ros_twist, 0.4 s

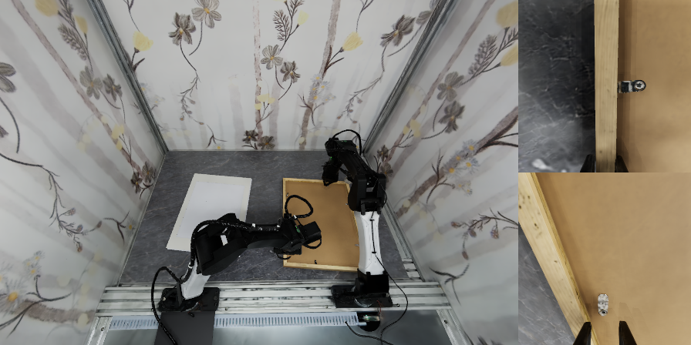R 493 -283 42, 1 1 -100, -95 30 -1, 16. L 177 -47 29, 25 -2 -97, -9 -100 0, 13. Camera -137 74 880, 64 -2 -77, -2 -100 1

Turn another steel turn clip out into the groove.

right_twist: {linear: {x: -0.001, y: 0.000, z: -0.019}, angular: {x: 0.00, y: 0.00, z: 0.01}}
right_gripper: {position: 0.017}
left_twist: {linear: {x: 0.000, y: 0.000, z: 0.000}, angular: {x: 0.00, y: 0.00, z: 0.00}}
left_gripper: {position: 0.000}
